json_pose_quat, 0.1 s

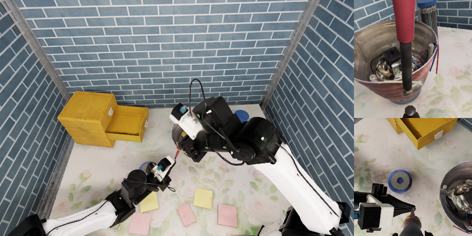R 251 -35 383, 46 52 -72, 74 -67 -1, 22. L 275 5 191, 68 -71 -19, -73 -65 -21, 3. Camera -57 -2 861, 65 -2 -76, -5 -100 -1
{"right": {"position": [0.251, -0.035, 0.383], "rotation": [0.156, -0.850, -0.373, -0.339], "gripper": 0.022}, "left": {"position": [0.275, 0.005, 0.191], "rotation": [0.185, 0.674, -0.377, 0.608], "gripper": 0.003}}

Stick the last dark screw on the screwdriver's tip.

{"right": {"gripper": 0.000}, "left": {"position": [0.274, 0.005, 0.194], "gripper": 0.000}}
